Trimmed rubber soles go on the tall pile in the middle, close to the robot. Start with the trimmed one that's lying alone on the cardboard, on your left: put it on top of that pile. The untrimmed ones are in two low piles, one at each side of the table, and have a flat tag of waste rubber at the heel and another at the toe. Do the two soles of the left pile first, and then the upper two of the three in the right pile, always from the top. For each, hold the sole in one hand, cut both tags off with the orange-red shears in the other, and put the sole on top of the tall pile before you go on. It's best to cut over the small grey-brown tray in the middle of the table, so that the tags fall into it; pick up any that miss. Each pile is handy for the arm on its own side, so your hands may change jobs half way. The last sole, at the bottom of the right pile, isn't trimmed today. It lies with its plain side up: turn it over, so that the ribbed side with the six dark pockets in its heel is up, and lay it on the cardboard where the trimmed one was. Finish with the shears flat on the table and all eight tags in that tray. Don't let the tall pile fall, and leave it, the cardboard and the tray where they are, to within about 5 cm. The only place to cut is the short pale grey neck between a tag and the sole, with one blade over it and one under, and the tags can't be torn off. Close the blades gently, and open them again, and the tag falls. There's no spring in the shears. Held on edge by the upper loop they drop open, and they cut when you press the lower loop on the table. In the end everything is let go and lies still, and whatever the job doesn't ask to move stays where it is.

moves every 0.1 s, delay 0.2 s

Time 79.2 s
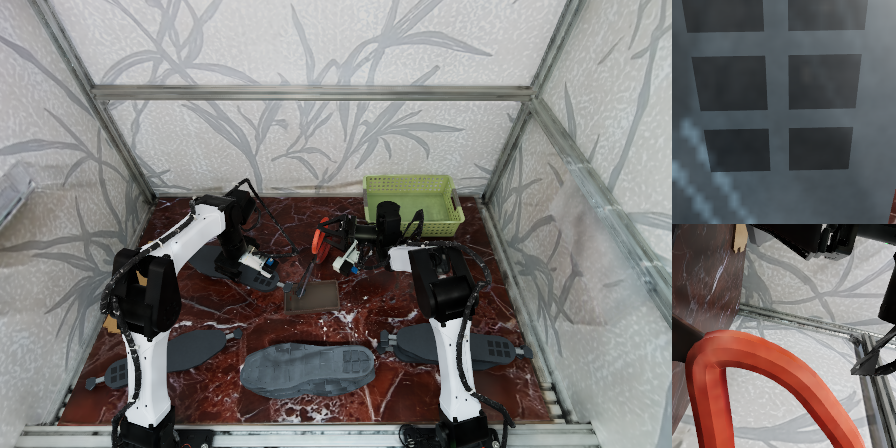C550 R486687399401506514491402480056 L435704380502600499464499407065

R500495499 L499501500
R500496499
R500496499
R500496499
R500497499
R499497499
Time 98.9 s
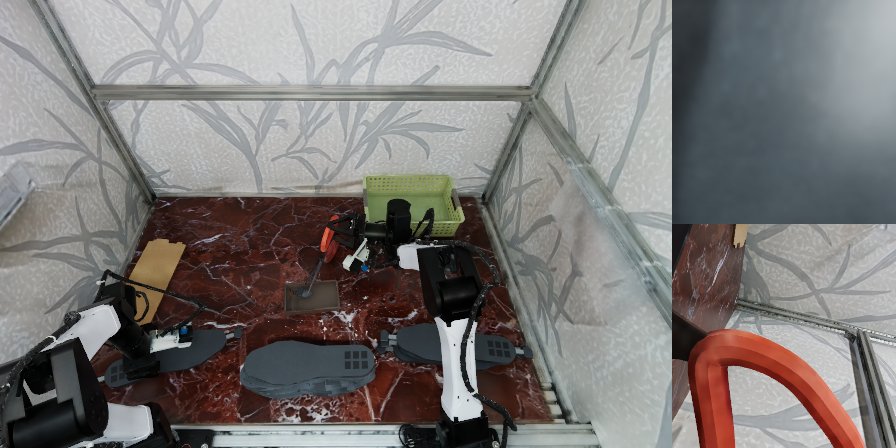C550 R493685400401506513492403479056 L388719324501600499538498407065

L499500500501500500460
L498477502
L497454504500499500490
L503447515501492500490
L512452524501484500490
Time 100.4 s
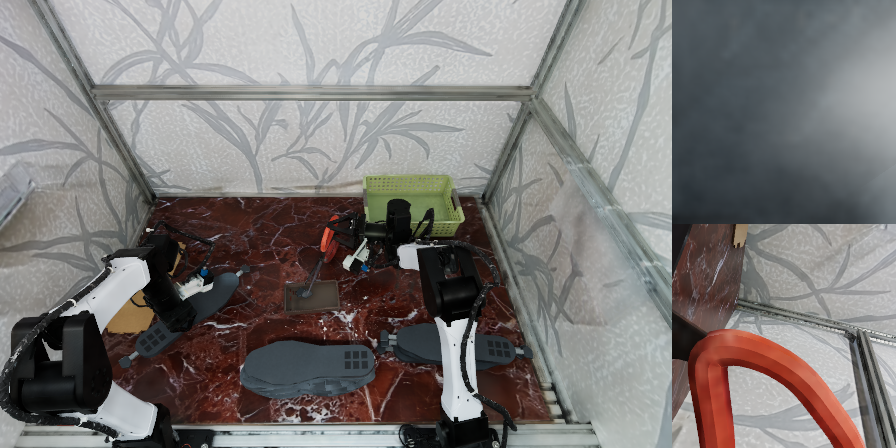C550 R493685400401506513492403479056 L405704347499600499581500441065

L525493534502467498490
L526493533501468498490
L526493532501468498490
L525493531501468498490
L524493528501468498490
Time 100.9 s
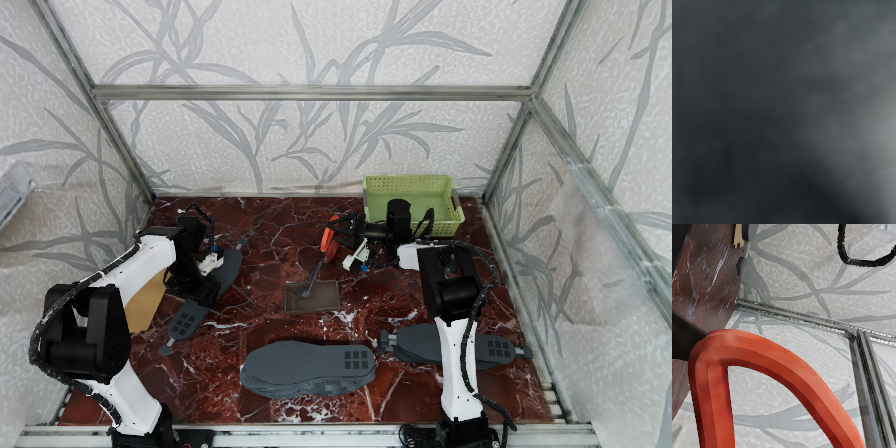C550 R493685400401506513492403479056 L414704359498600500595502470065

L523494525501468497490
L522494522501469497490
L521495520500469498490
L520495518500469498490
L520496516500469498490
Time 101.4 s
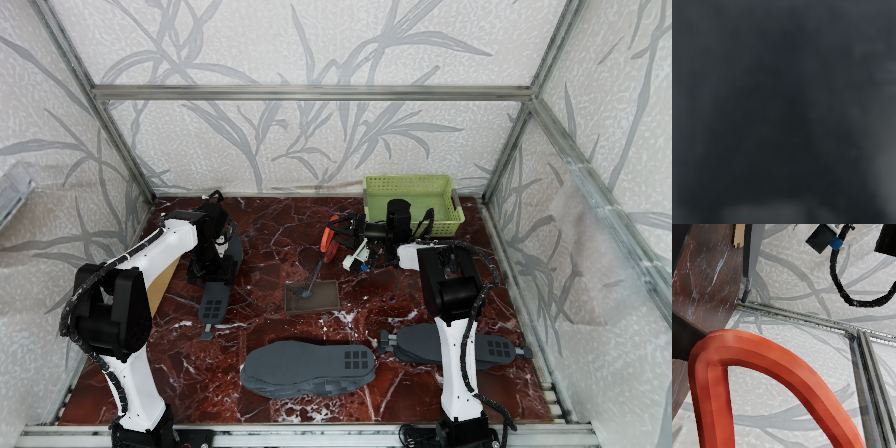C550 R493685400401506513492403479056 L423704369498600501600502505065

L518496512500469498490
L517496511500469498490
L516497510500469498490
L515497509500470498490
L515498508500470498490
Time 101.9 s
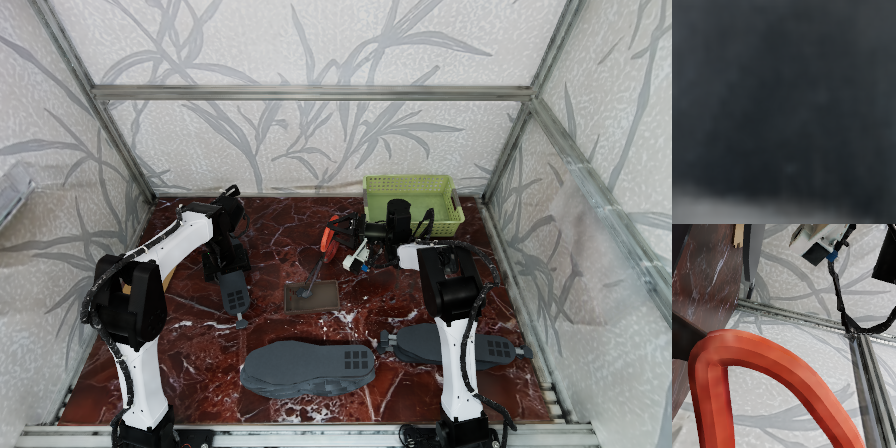C550 R493685400401506513492403479056 L430704375498600501592501540065

L515497508500470499490
L515497508500470499490
L515497508500470499490
L513498507500471499490
L511498506500474499490
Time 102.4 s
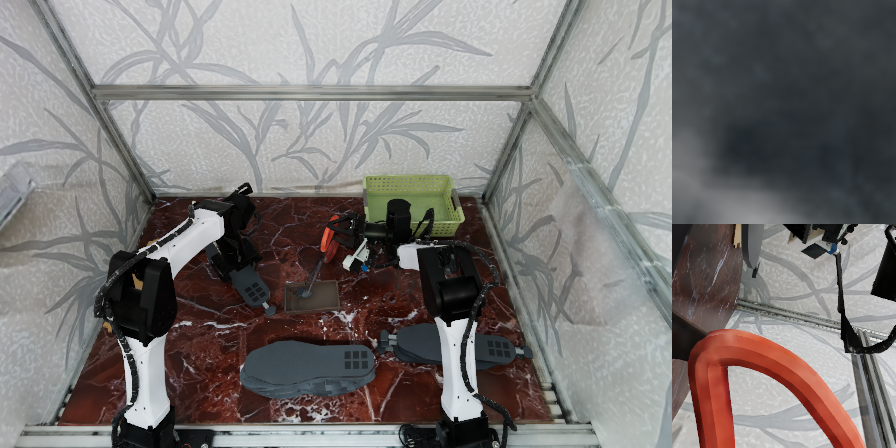C550 R493685400401506513492403479056 L436705378498600502570500571065

L509498505499477499490
L509497505499479499490
L509497505499481499490
L509497504499481499490
L508497503499485499490
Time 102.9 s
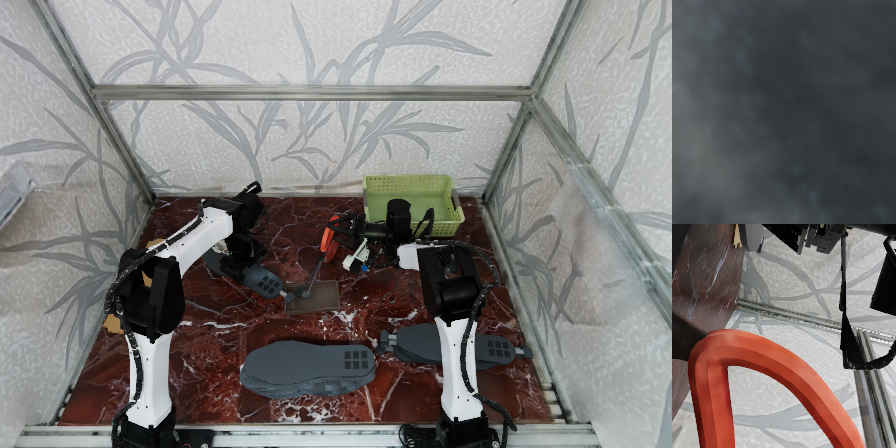C550 R493685400401506513492403479056 L440706380498600502548499588065

L505497502499490499490
L502497501499494499490
L501497500499497499490
L501497500
L501497500
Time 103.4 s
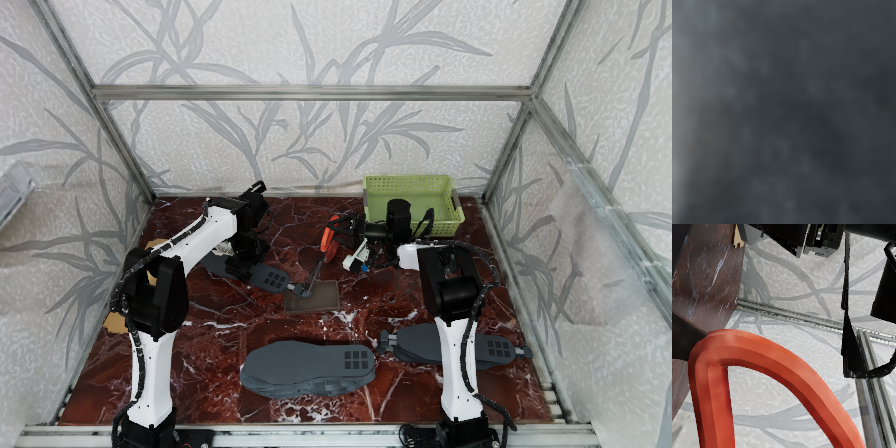C550 R493685400401506513492403479056 L441706381498600502537499593065

L501497500
L500497500
L500499500
hold
hold
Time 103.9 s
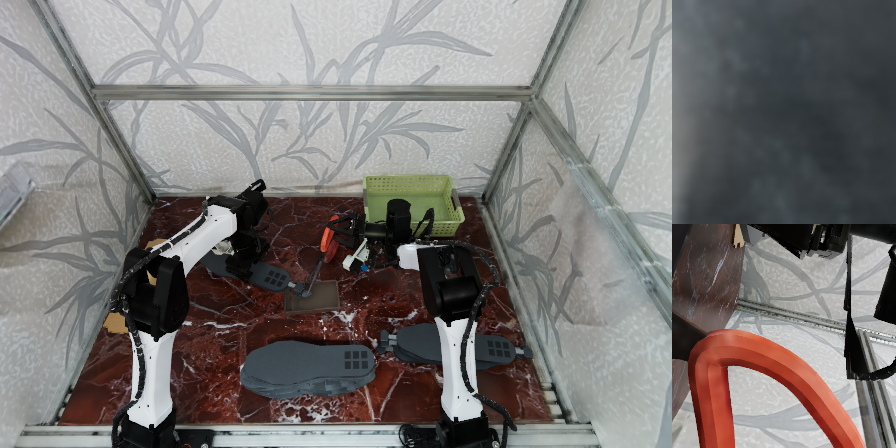C550 R493685400401506513492403479056 L442705381498600502536499593065

hold
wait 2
L512500503
L524500505
L533500509
L535500509
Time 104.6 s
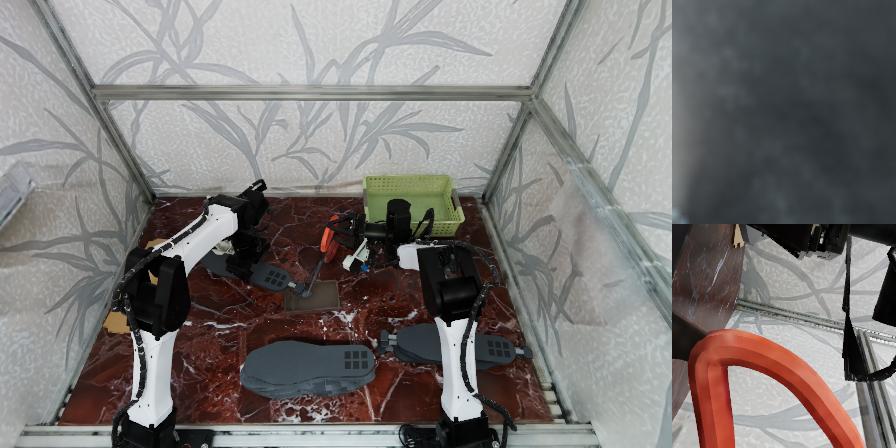C550 R493685400401506513492403479056 L444705382499600501536499593065

L522500505
R500503502498500501490 L512501504
R501505503496500502490 L507502504498498501490
R502510505492500503490 L505503504
R502514507489500505490 L502504501
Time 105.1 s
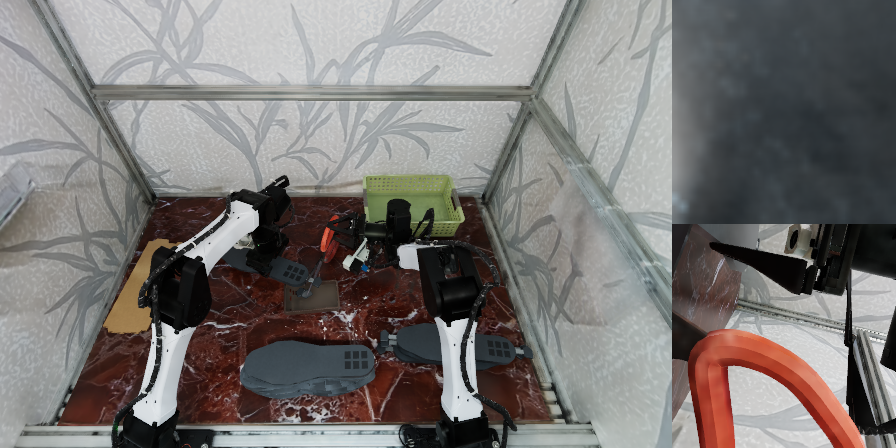C550 R493685400401506513492402480056 L454705387499600502537498593065

R502517507488500505490 L500504497
R502519508488500505490 L500503497
R503518509489500504490 L501503499
R503516509491500503490 L501503501
R503515508494501502490 L501503502
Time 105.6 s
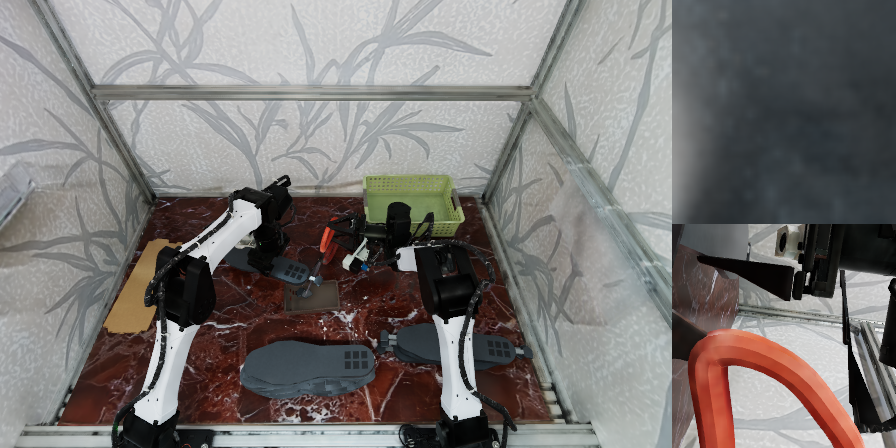C550 R493687401401502512497400491056 L454706387499600500536500593065

R503515507496501501490 L501504502
R503515507497502501490 L501504502
R503515506497502501490 L501505502
R503515507497502501490 L500504501
R503514507496502501490 L500503502
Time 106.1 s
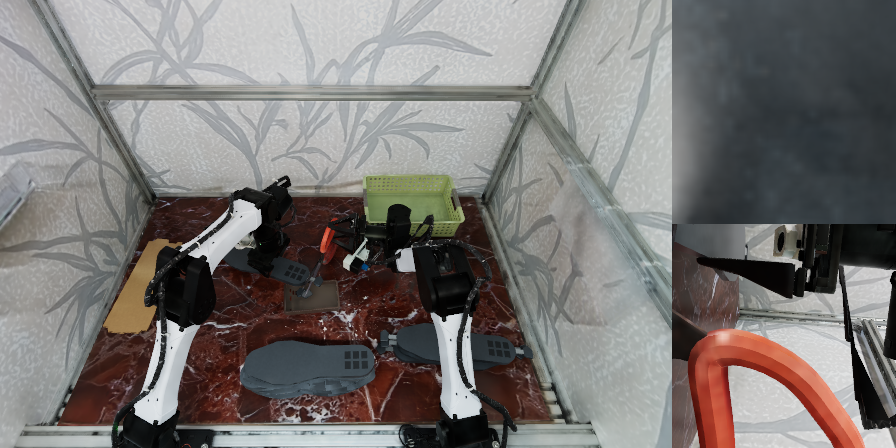C550 R493688401401501512498400493056 L454706386499600500536501593065

R503514507496502500490 L500502502
R503513507496502500490 L500501502
R503514507496502500490 L500501502
R503514507496502500490 L500502502
R503514507496502500490 L500502501
R503513506497502500490
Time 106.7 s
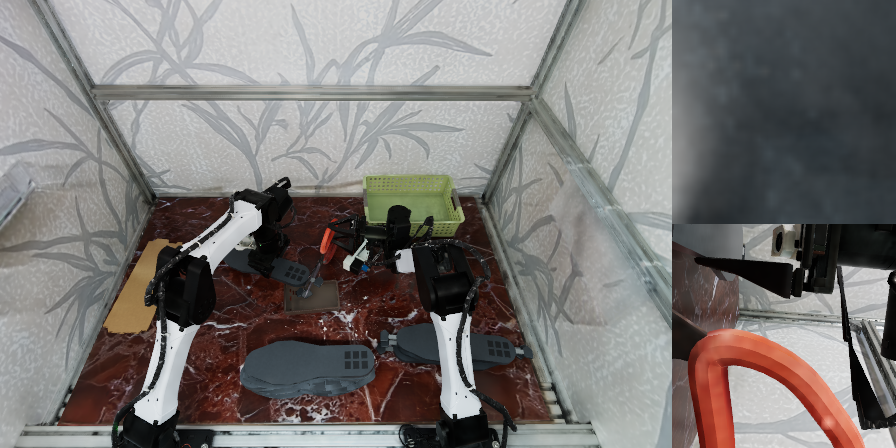C550 R493689401401501511498400493056 L454707386499600500536501593065

R503511505497502500490
R503510504 L500498501
R502510504498502500490 L500498501
R502510503498502500490 L499498501
R502510503498502499490 L499498501
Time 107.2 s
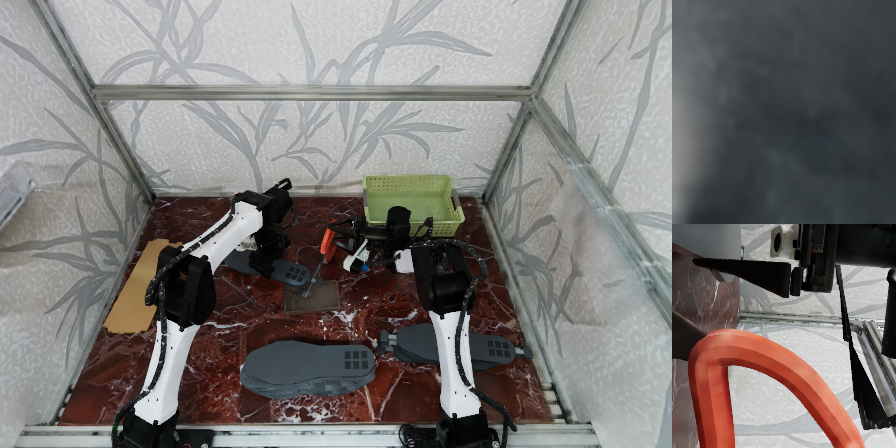C550 R493690401401500510499400494056 L455708386499600500536501593065

R502510503497503499490 L499498500
R502510503497503499490 L499498500
R502510503497502499490 L499498500
R502509503498502499490 L499498500
R501509503498502499490 L499498500
R501509503497502499490
R502509503497502499490
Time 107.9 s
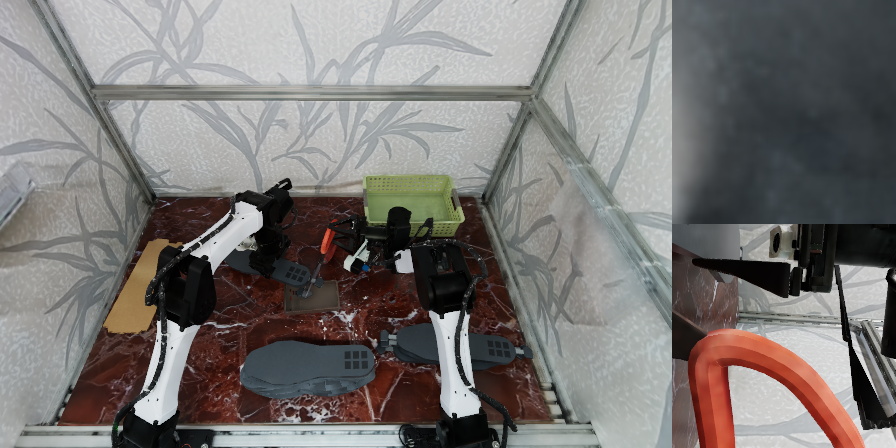C550 R493690402401500510500400494056 L455708387498600500536500593065

R501508502
R500497497 L500498499
R499485495504498501490 L501498497
R499486495504498501490 L501498497
R499486495504498501490 L501498497
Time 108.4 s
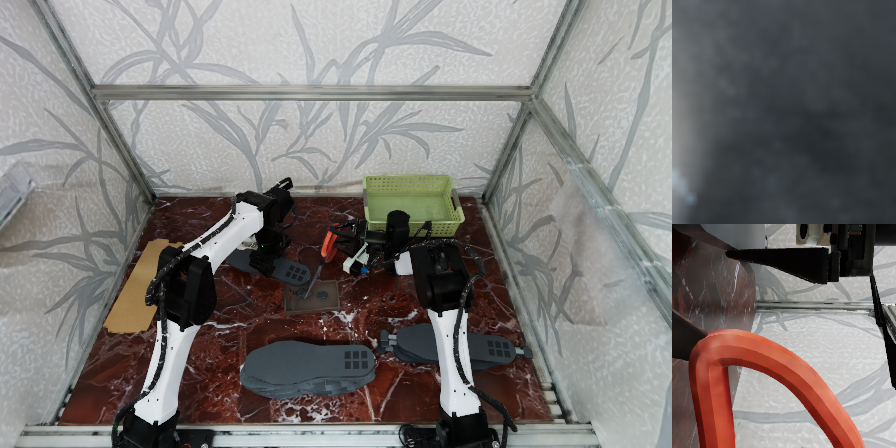C550 R494696403401502515498400500056 L455708388497600502536499593065

R499486495504498501490 L501499497
R498487496503498501490 L501498497
R498487497503498501490 L501499498
R498487497503498501490 L501499498
R498487497503498501490
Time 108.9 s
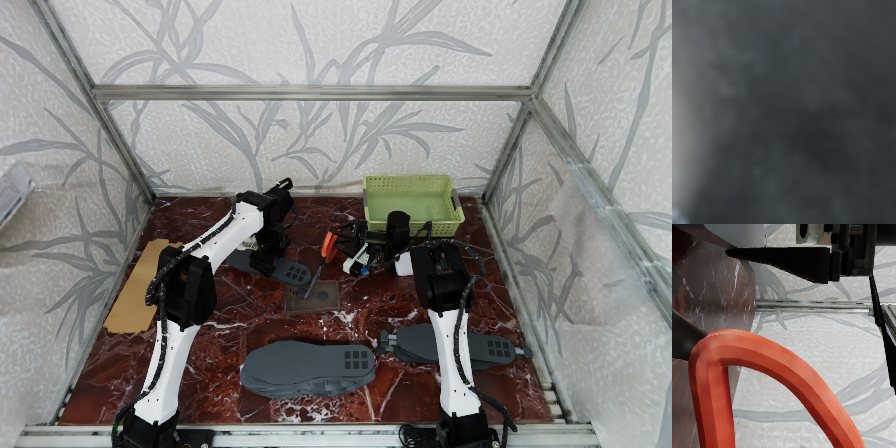C550 R494696403401502515498400499056 L455708387498600502536499593065

R498488498503498501490
R498491498502498501490
R498495498
R498497498
R498498499
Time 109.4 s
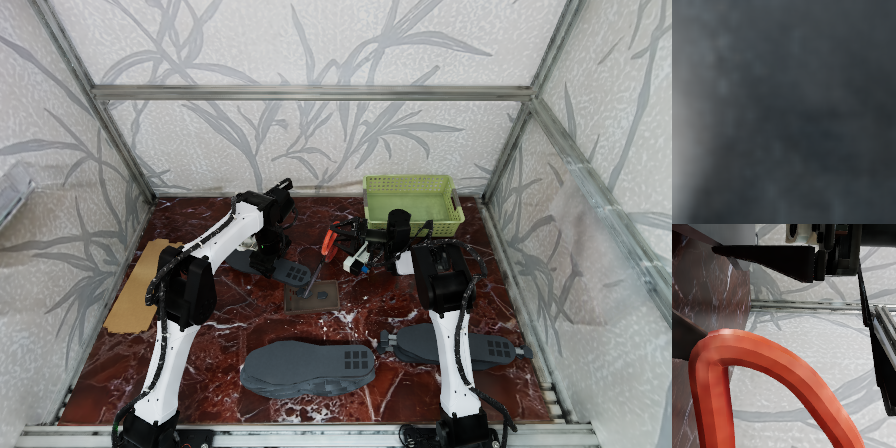C550 R494693403401502515498400498056 L455708387498600501536500593065

R499498500
hold
hold
hold
hold
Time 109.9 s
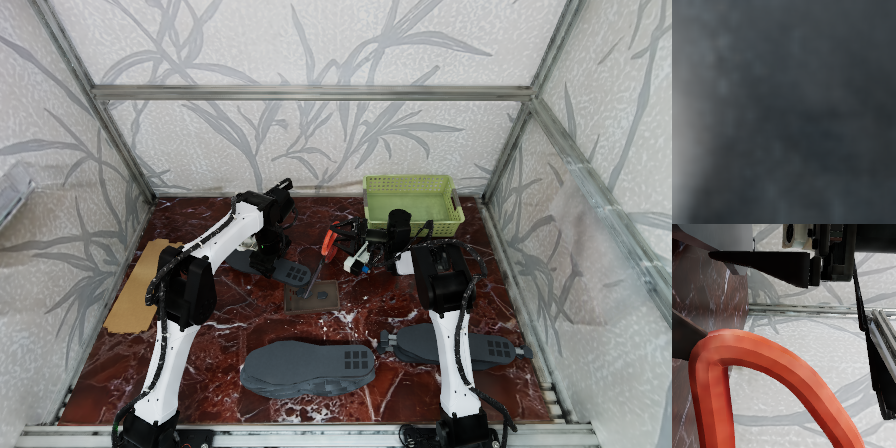C550 R494693402401501513499400497056 L455708387498600501536500593065

hold
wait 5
R500502500
R499493498505500498490 L486496504499504501490
R498485496509500496490 L472492508500508501490
R498483495510500496490 L471491509500508501490
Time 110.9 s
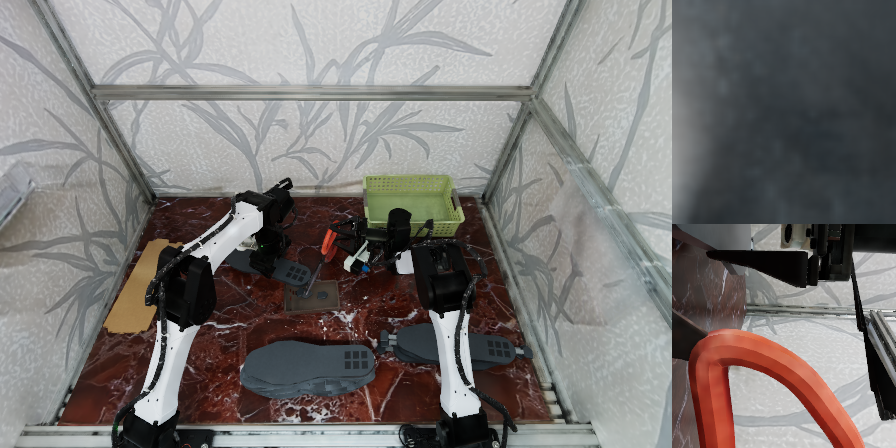C550 R494692403401501513499400496056 L455708387498600501537500593065

R498481493513501495490 L464492512501512500490
R497485491514501494490 L463494511500517500490
R497496492509501494490 L461496510500522500490
R497504493504501495490 L459499509500524500490
R498510494500501497490 L472500506500518500490
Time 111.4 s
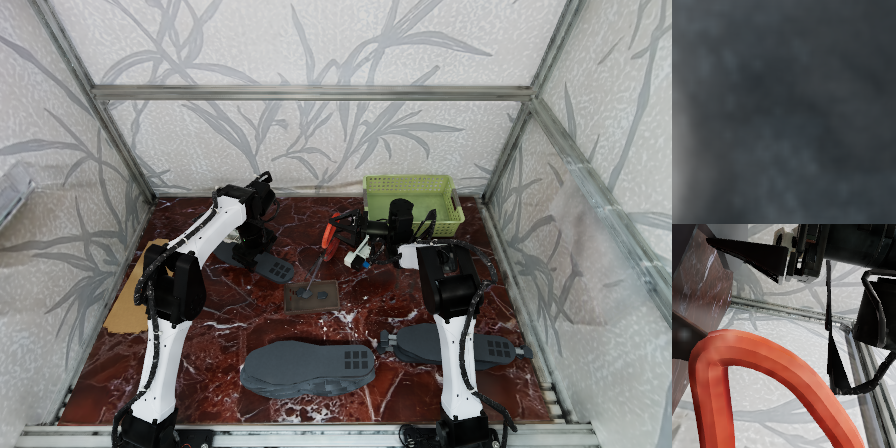C550 R494683402401503514494403478056 L441705391498600501550500587065

R498512495 L476501505500518500490
R499511496 L480501505500517500490
R499511496 L479502505500516500490
R500509498 L482502504500512500490
R501507500 L487502503500531500490
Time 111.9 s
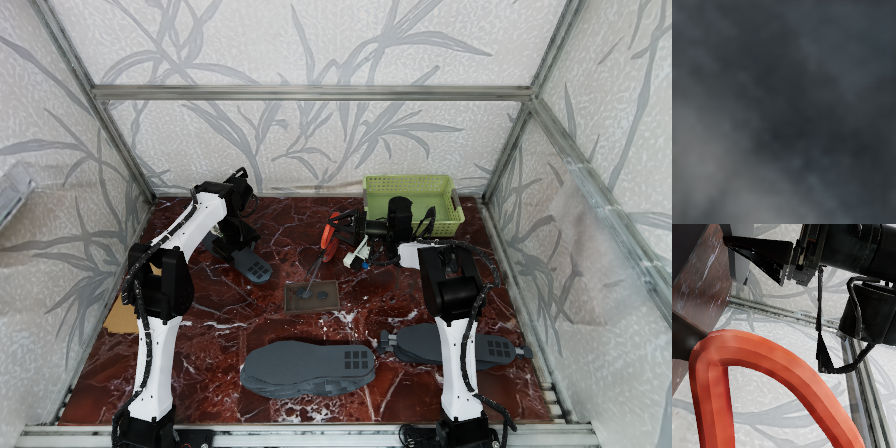C550 R493684400401504513493403476056 L431705392499600501567500575065

R502506501 L494502502500551500490
R501505501 L499502501500569501490
R501504501 L500502501500577501490
R502503501 L500502501500581501490
R502502501 L500502501500583501490
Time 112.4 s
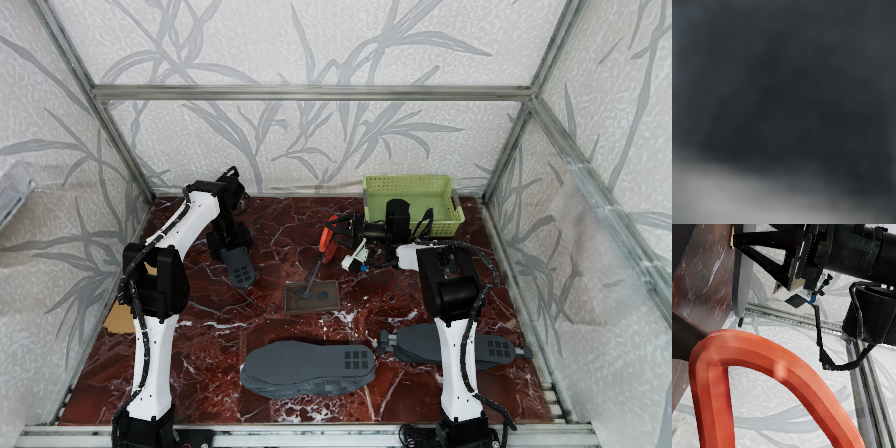C550 R492685399401505513492403478056 L428705393500600501593500537065

R502501501 L500502501500584501490
R502501501 L500502502501585501490
L500502502501585501490
L500502503501586501490
L500501504501586501490
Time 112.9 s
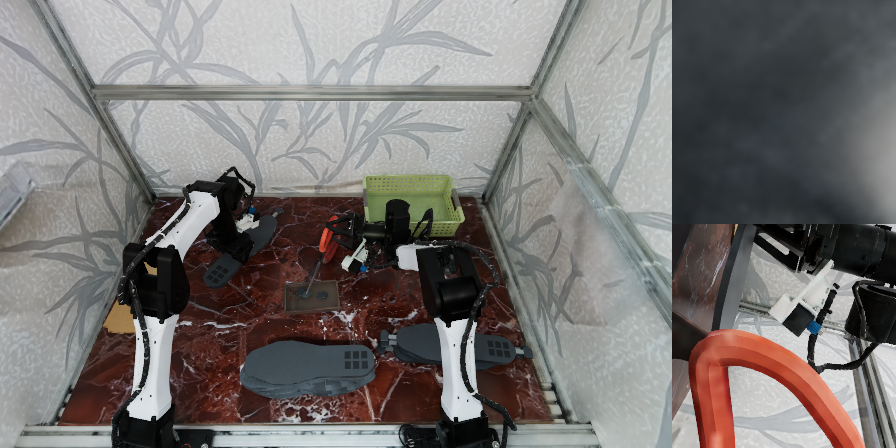C550 R492685399401506513492403478056 L428705392501600499576499435065

L500500504502586501490
L499500499502568500490
L498501495501550500490
L497500494502534500490
L498500500503522499490
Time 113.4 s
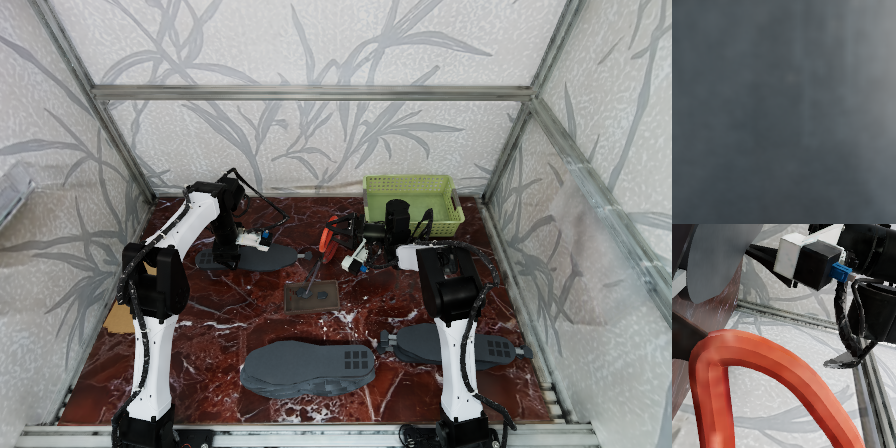C550 R492685399401506513492403478056 L427705389501600496495496400065

L498501501503516499490
L498502501503514499490
L497503498502514499490
R498499499 L496502497502514499490
R497499499 L497501501502511499490
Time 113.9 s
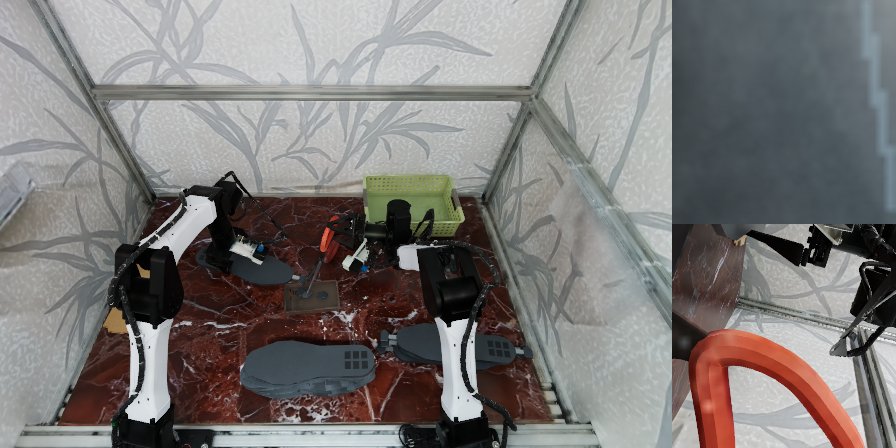C550 R493685400401506515491403479056 L426705386501600497472497404065

R497499499 L497501503502507499490
R498499499 L498502505502503499490
R498499499 L498503505
R498499499 L498503504
R498499499 L498503504
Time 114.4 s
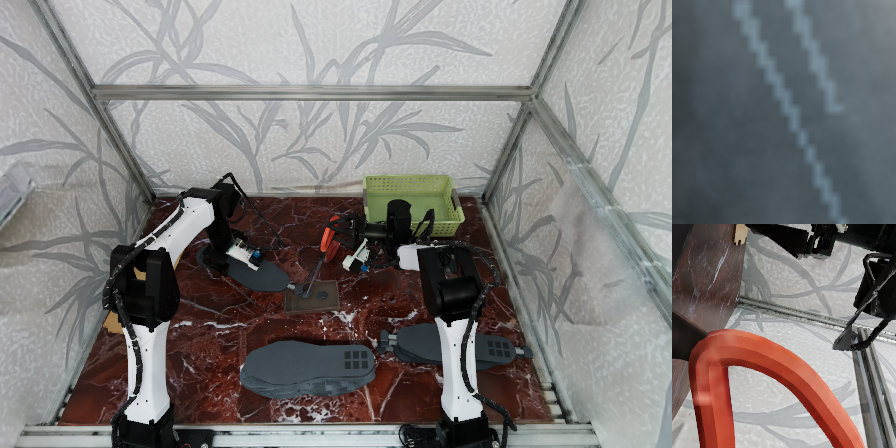C550 R493685400401506515491403479056 L426705385501600497464498407065

R498499499 L499502503
R498499499 L500502502
R498499499 L501501501
hold
hold
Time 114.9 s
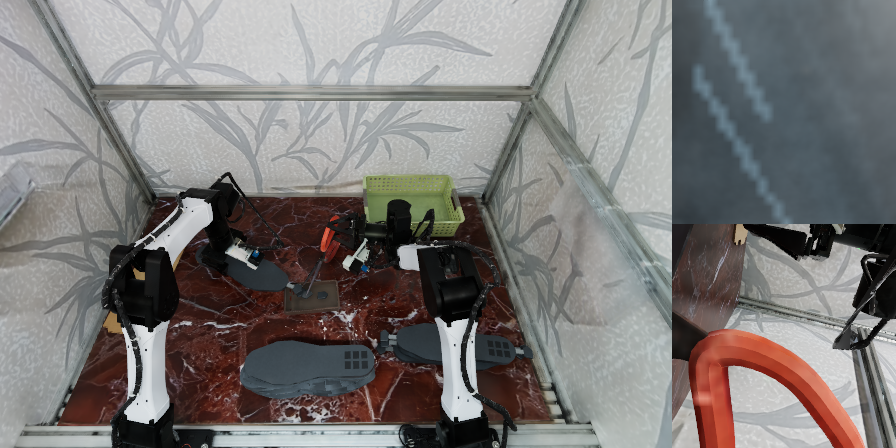C550 R493685400401506515491403479056 L425705386501600499464499407065

hold
L514501502
L527501505
L536501510
L540504513
L530511507496499500490
R500502502499499501490 L520514505494498500490
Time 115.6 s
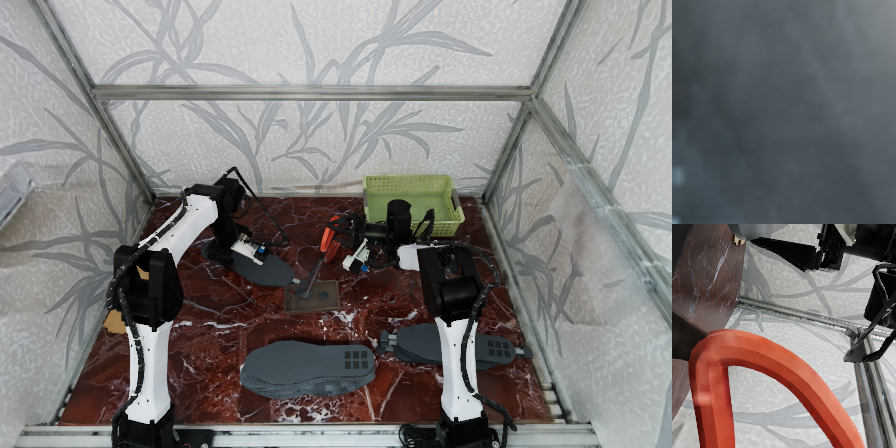C550 R493685400401506515491403479056 L431702390502600503463503407065

R501504503496499502490 L515512505495498500490
R501509505492499503490 L511512504496498500490
R501513506488499505490 L508513499495498500490
R502515506487499505490 L507514495495499501490
R503515506487500504490 L507514496495499500490
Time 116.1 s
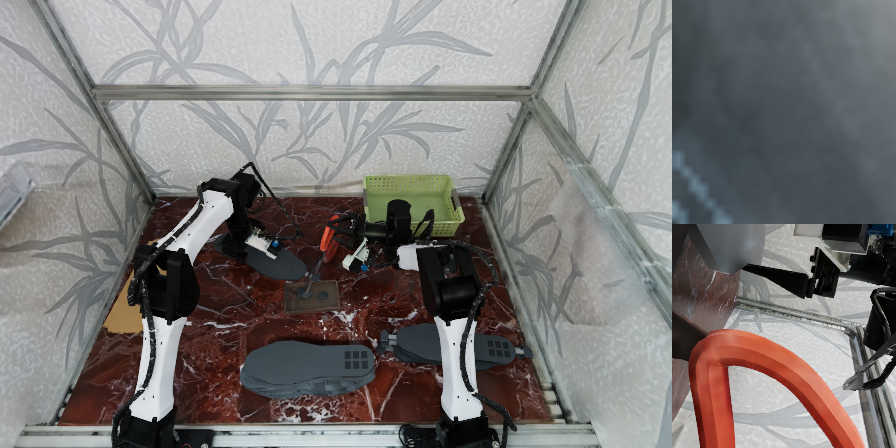C550 R493686401401504513494402482056 L437703394502600502463503407065

R503515506488501504490 L507513498496499500490
R503514505490501503490 L507512498497499500490
R503514504492501502490 L507513498497499500490
R502514503494501501490 L507513499497499500490
R502514503495501500490 L507513499497499500490
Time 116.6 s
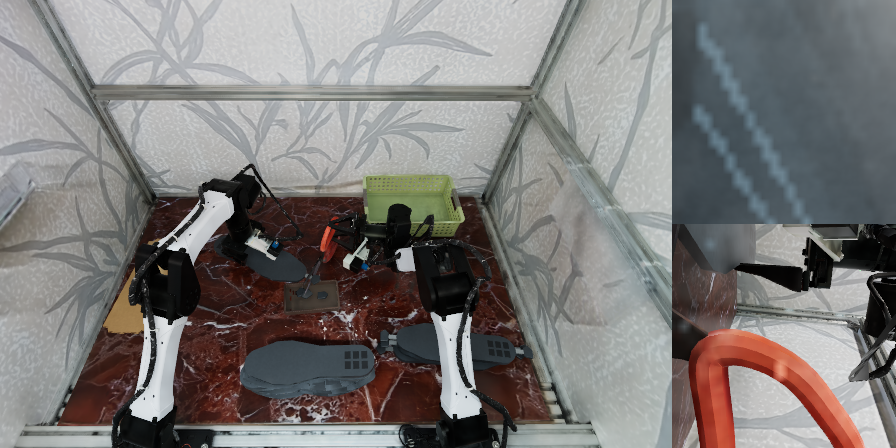C550 R493688402401501513498400491056 L437703393501600501463501407065

R502514503495501500490 L507512499
R502514504495501500490 L506510499
R502514504495502500490 L506509499
R502514504495502499490 L505508500
R502513505495502499490 L503506500
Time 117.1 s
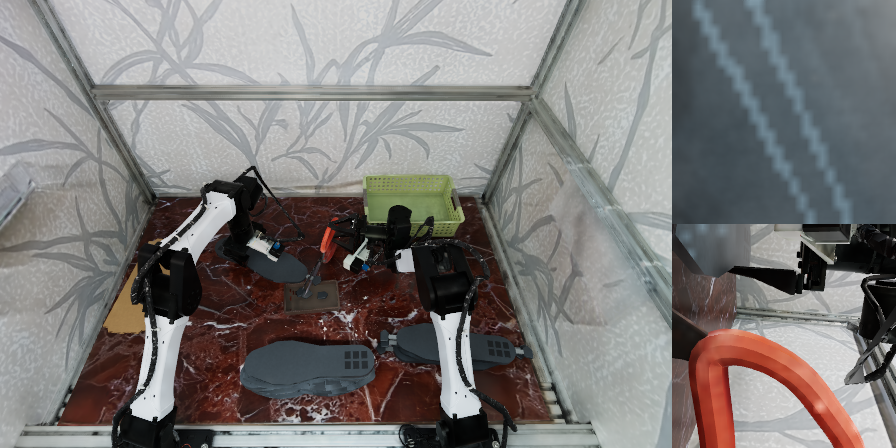C550 R493689401401500511499400492056 L438705393501600499464500407065

R502513505495503499490 L501504501
R502513505494503500490 L501503501
R502513505494503500490 L500502501
R502513505494502500490 L500502501
R502512504495502499490 L500502501
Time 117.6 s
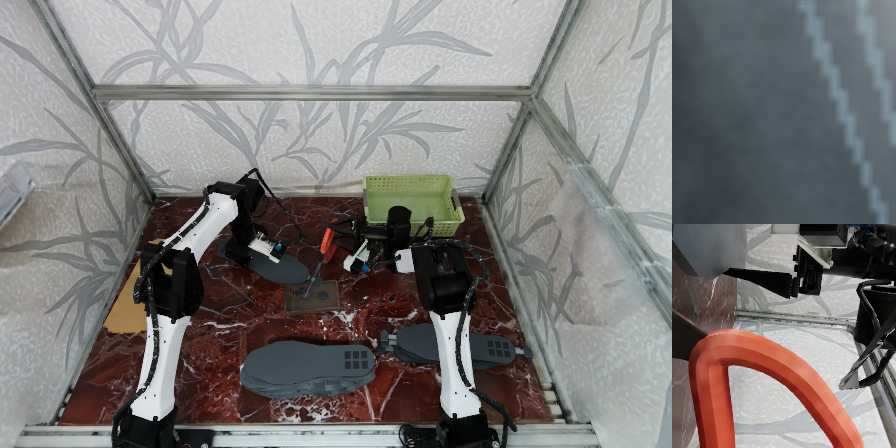C550 R493689401401500511499400491056 L438707392502600498464499407065

R502512504496503499490 L500502501
R502510503497503499490
R502510503497503499490
R502510503497503499490
R502510503497503499490 L500501501
R502510503497503499490
R502510503497503499490
R502510503497503499490
R502509503497502499490
R502509503497502499490
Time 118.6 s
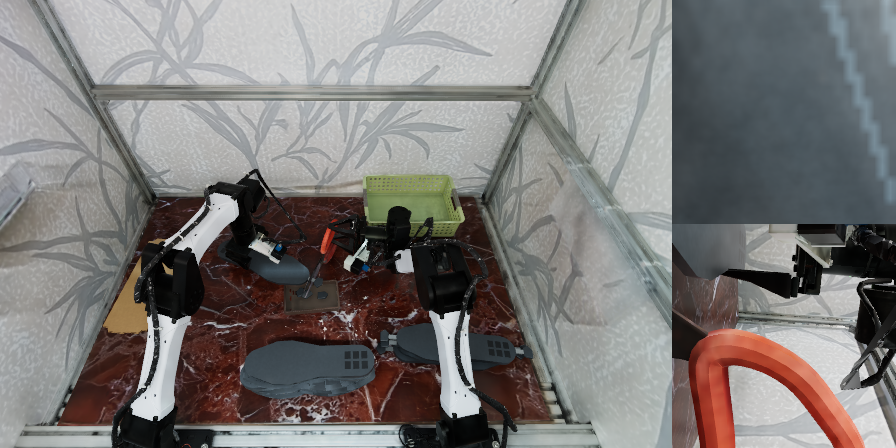C550 R493690401401500510500400493056 L438707392502600497464498407065

R502507501
R501494496502498501490 L497496499
R500485496504497501490 L496495497
R500485496504497501490 L496495496
R500486496504497501490 L497495496
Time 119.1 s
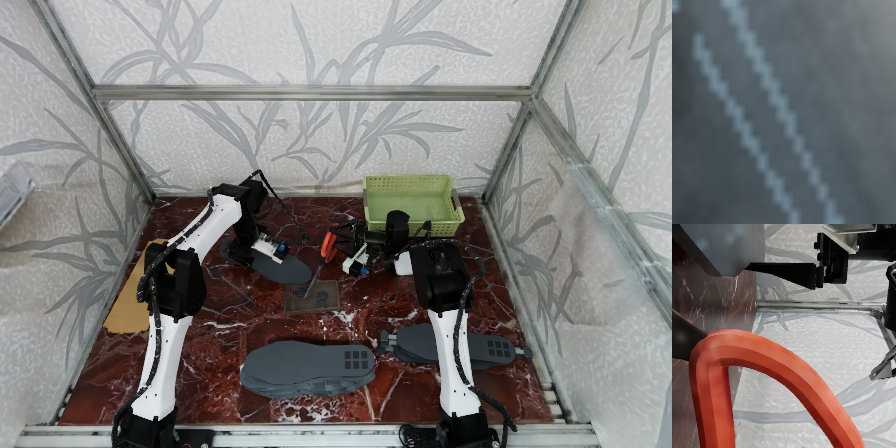C550 R493696403401503515497400500056 L439709394501600499465500406065

R499486496504497501490 L498495496
R500486497504498501490 L498496496
R500487497504498501490 L499496497
R500487497504498501490 L499496498
R499487497504498501490 L499495499
